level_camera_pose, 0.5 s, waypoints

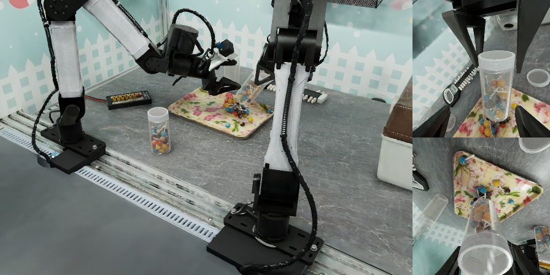R 153 458 1024, -40 84 36, -30 25 -92, 55. L 77 469 1042, 91 31 29, 11 50 -86, 79. Camera 629, 0 55 84, 100 0 0
R538615506460584536470525408055 L519617510591531529511550414079

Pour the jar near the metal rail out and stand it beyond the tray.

R538611510456580541463526411040 L520618512589532533512553416080
